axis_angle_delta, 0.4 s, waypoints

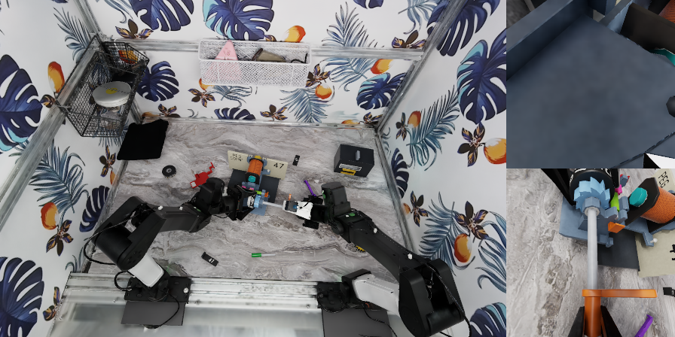R 257 -132 105, 42 62 -66, 90 -18 40, 14. L 288 18 101, 40 -81 -43, 62 -12 78, 57. Camera -144 17 936, 56 0 -83, 3 -100 2

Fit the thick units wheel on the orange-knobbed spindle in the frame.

right position: 0.1 0.2 -0.1; rotation: 0.41 -0.88 -0.24 1.0; gripper: 0.0
left gripper: 4.2
